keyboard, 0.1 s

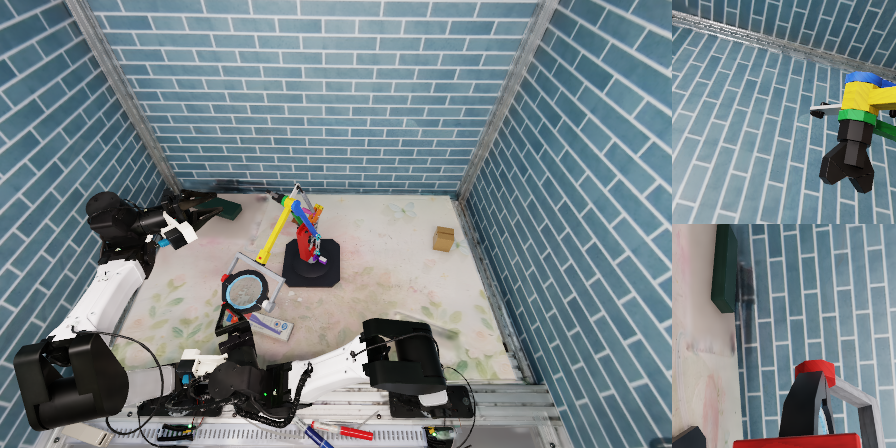R -231 653 276, -45 10 89, 6 -99 14, 87. L -263 474 466, 93 -5 36, 14 97 -22, 34. Camera 861, 1 76 65, 100 -1 0

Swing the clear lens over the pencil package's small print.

R> d8 s8
